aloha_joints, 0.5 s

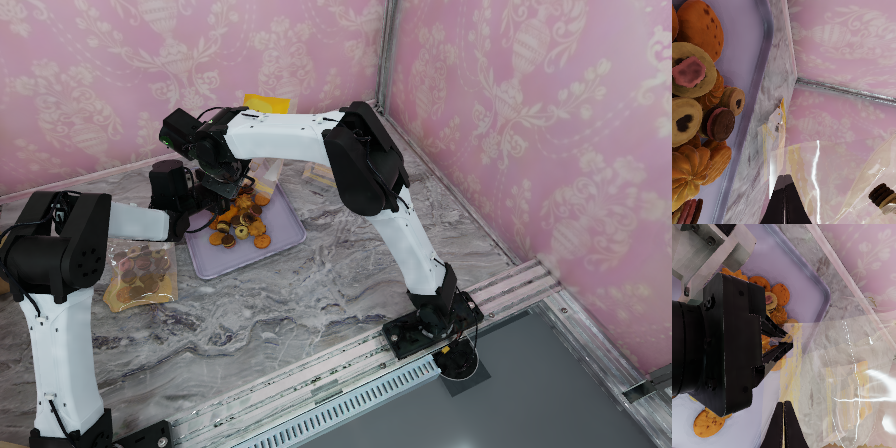R joints 42 121 107 -52 31 -6, 425 -38 156, 60 -16 -79, 49 -71 51, 2. L joints -28 130 76 37 29 -89, 483 -40 93, 51 -81 -28, 27 -15 95, 0. Camera -200 -9 712, 58 -25 -78, -40 -92 -1
[-0.480, 2.277, 1.323, 0.643, 0.504, -1.557, 0.00, 0.731, 2.105, 1.863, -0.901, 0.549, -0.109, 0.03]

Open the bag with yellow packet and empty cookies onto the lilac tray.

[-0.370, 1.986, 0.975, 0.684, 0.613, -1.517, 0.00, 0.717, 2.106, 1.896, -0.945, 0.487, -0.081, 0.00]
